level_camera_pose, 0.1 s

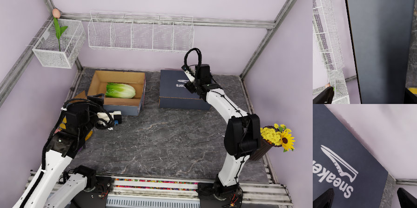R 235 714 644, 6 58 81, 69 -61 39, 91. L -222 636 410, 18 43 88, -10 90 -42, 91. Camera 908, 2 83 55, 100 -2 0
R559679411506558581569439539091 L445659353518543588490590458091

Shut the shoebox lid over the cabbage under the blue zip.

R559679411506558581569439538092 L444650358514540590493591460092
